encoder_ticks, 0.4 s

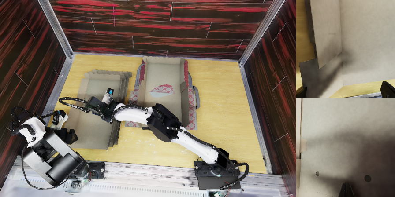R joints 65 153 129 -27 25 71, 329 256 21, 62 34 -71, -8 -87 -49, 0. L joints 48 66 37 -62 15 53, 136 390 67, 19 -19 -96, -9 -98 18, 89. Camera -173 2 889, 54 0 -84, -2 -100 -1
2788,3793,3518,1743,2330,2858,0,2597,2803,2472,1348,2221,2648,89

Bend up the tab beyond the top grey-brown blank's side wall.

2789,3799,3522,1732,2330,2854,0,2547,2730,2505,1242,2234,2587,89
